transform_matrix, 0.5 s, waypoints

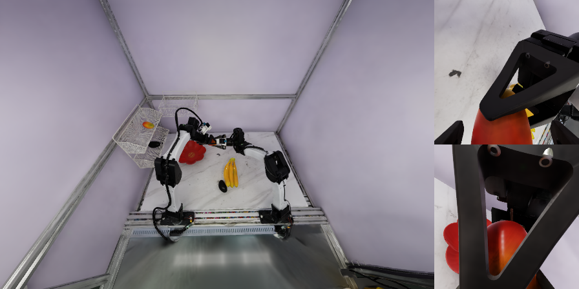R 425 82 228, 11 99 -11, 78 -2 62, 45. L 413 91 237, 15 -75 -65, -50 -62 60, 80. Camera -135 64 872, 64 -1 -77, -2 -100 0
right matrix: -0.610 0.785 0.109 0.425 0.152 -0.019 0.988 0.082 0.777 0.620 -0.108 0.228; gripper: 0.045
left matrix: 0.855 -0.498 0.146 0.413 -0.236 -0.624 -0.745 0.091 0.462 0.603 -0.651 0.237; gripper: 0.080

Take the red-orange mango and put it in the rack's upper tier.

right matrix: -0.606 0.788 0.112 0.425 0.164 -0.015 0.986 0.082 0.778 0.616 -0.120 0.229; gripper: 0.000
left matrix: 0.852 -0.489 0.189 0.414 -0.212 -0.651 -0.728 0.096 0.479 0.580 -0.659 0.240
